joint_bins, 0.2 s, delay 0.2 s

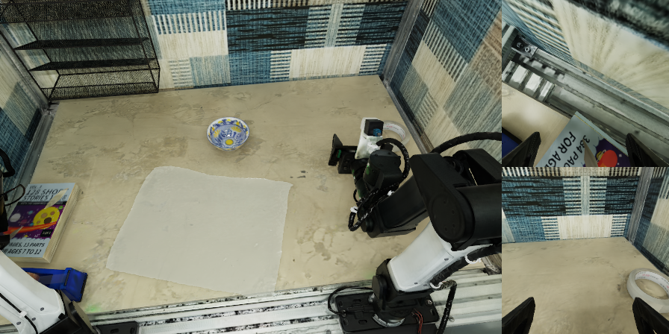R joints 1 89 11 72 7 2, 365 -322 123, 99 -12 -12, -12 -99 -2, 92. L joints 32 102 68 -55 -29 -85, 226 535 62, -26 42 -87, 89 45 -4, 82. Camera -136 -15 718, 60 -6 -80, -11 -99 -1

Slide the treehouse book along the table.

128 128 128 128 128 128 255 120 133 131 126 137 119 229
